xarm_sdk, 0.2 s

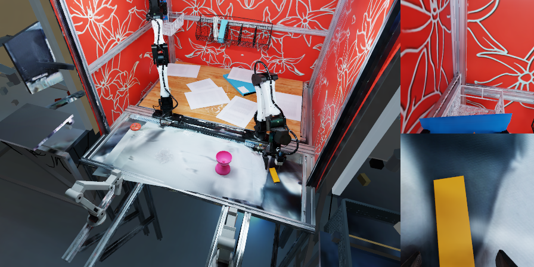R -220 -406 20, -57 -13 -81, -29 96 5, 63. L 474 511 546, 97 23 2, 23 -97 1, 53. Camera -1101 -305 1031, 68 24 -69, 33 -95 0
right.set_servo_cartesian([-220.3, -405.8, 20.4, 176.5, -35.9, -161.3])
right.set_gripper_position(556)
left.set_servo_cartesian([474.2, 510.7, 545.8, 23.3, -88.9, 170.1])
left.set_gripper_position(473)

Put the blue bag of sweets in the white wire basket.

right.set_servo_cartesian([-220.2, -410.0, 11.2, 177.2, -36.8, -160.2])
right.set_gripper_position(550)
left.set_servo_cartesian([504.8, 515.8, 534.0, 140.2, -89.0, 52.2])
left.set_gripper_position(115)
